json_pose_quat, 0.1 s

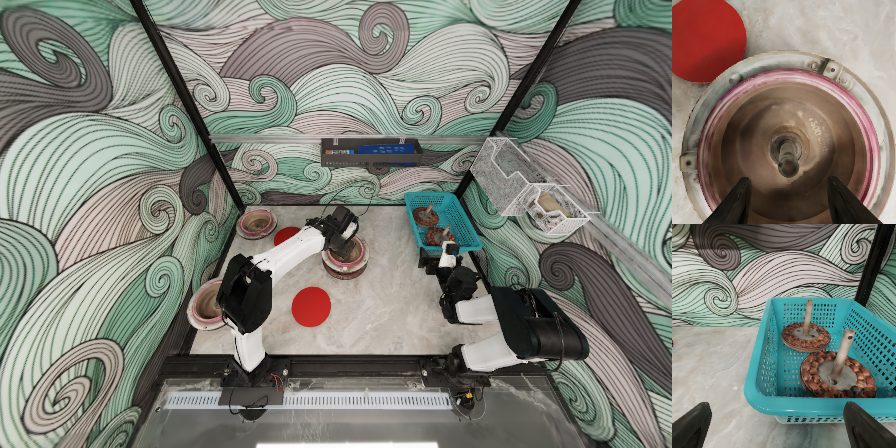R 371 -320 138, 99 -3 -11, -3 -100 1, 90. L 378 30 145, 37 -27 -89, -59 -81 0, 56. Camera -55 60 795, 65 0 -76, 0 -100 0
{"right": {"position": [0.371, -0.320, 0.138], "rotation": [0.012, 0.746, -0.008, 0.665], "gripper": 0.090}, "left": {"position": [0.378, 0.030, 0.145], "rotation": [0.074, 0.924, -0.301, 0.225], "gripper": 0.056}}

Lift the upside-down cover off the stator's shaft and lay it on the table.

{"left": {"position": [0.388, 0.022, 0.109], "rotation": [0.075, 0.923, -0.301, 0.228]}}
